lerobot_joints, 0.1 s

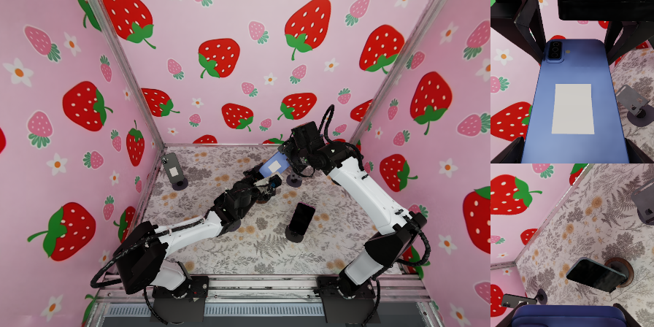R joints 33 96 107 -57 10 73, 389 -91 323, 66 22 -72, -47 -63 -62, 71. L joints -51 82 48 31 -17 38, 327 -12 291, 83 -55 -7, -47 -63 -62, 78. Camera -114 70 888, 63 0 -77, 0 -100 0
{"right_j1.pos": 33.1, "right_j2.pos": 96.2, "right_j3.pos": 106.6, "right_j4.pos": -56.9, "right_j5.pos": 10.2, "right_j6.pos": 73.3, "right_grip.pos": 74, "left_j1.pos": -50.6, "left_j2.pos": 82.3, "left_j3.pos": 48.3, "left_j4.pos": 30.6, "left_j5.pos": -16.6, "left_j6.pos": 37.7, "left_grip.pos": 81}

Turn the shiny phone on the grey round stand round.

{"right_j1.pos": 33.2, "right_j2.pos": 96.3, "right_j3.pos": 106.6, "right_j4.pos": -56.8, "right_j5.pos": 10.2, "right_j6.pos": 73.4, "right_grip.pos": 62, "left_j1.pos": -50.6, "left_j2.pos": 82.4, "left_j3.pos": 48.1, "left_j4.pos": 30.9, "left_j5.pos": -16.6, "left_j6.pos": 37.7, "left_grip.pos": 100}
